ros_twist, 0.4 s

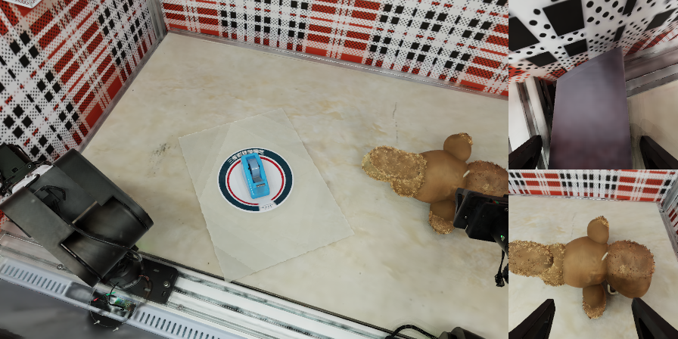R 271 -304 172, 85 10 -52, 12 -99 -1, 75. L 82 532 23, 19 51 -84, 94 -35 0, 92. Camera -125 -3 708, 52 16 -84, 29 -96 0

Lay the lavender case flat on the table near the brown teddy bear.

right_twist: {linear: {x: 0.000, y: 0.000, z: 0.000}, angular: {x: 0.00, y: 0.00, z: 0.00}}
right_gripper: {position: 0.076}
left_twist: {linear: {x: 0.000, y: 0.002, z: 0.004}, angular: {x: 0.00, y: -0.01, z: 0.00}}
left_gripper: {position: 0.084}
